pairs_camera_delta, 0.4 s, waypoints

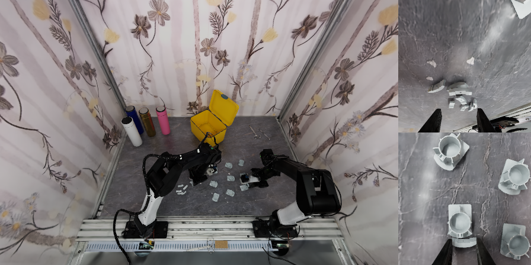R 280 287 895, -43 63 64, -23 -77 60, 28. L -31 262 880, -32 71 63, 42 70 -57, 41. Camera 897, 1 -63 -77

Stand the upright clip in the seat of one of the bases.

R: position x=+0 y=+2 z=-1 rotation rx=-0.5 ry=-0.1 rz=+0.0 grip=-5 | L: rotation rx=+0.1 ry=+0.5 rz=+0.2 grip=+1
